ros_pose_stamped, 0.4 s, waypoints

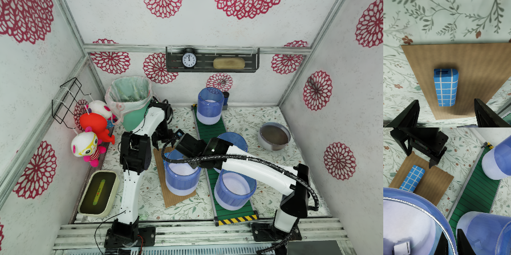R 277 39 235, 62 11 -77, 57 -74 35, 10. L 398 181 84, -21 -5 -98, 19 -98 1, 69. Camera -113 80 888, 62 -4 -78, -4 -100 2
right_pose: {position: {x: 0.2775, y: 0.0389, z: 0.2352}, orientation: {x: 0.874, y: 0.351, z: 0.329, w: 0.068}}
right_gripper: {position: 0.0097}
left_pose: {position: {x: 0.3977, y: 0.1809, z: 0.0836}, orientation: {x: 0.990, y: 0.096, z: -0.107, w: 0.013}}
left_gripper: {position: 0.0687}

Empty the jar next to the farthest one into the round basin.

right_pose: {position: {x: 0.2769, y: 0.0399, z: 0.2127}, orientation: {x: 0.867, y: 0.351, z: 0.338, w: 0.109}}
right_gripper: {position: 0.0000}
left_pose: {position: {x: 0.3977, y: 0.1810, z: 0.0835}, orientation: {x: 0.989, y: 0.096, z: -0.108, w: 0.013}}
left_gripper: {position: 0.0692}
